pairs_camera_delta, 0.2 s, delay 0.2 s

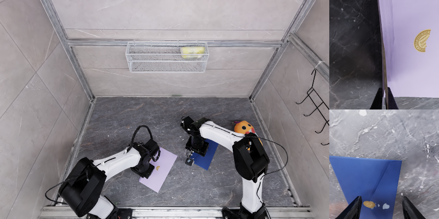R 175 233 930, 11 65 76, -87 -31 39, 59. L -108 323 867, -4 62 78, 86 42 -29, 3. Camera 905, 1 -64 -77

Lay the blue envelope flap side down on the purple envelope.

R: position x=-2 y=+13 z=+18 rotation rx=+0.5 ry=+0.4 rz=+0.9 grip=+1 | L: position x=+0 y=+0 z=+0 rotation rx=+0.1 ry=-0.1 rz=+0.0 grip=-3
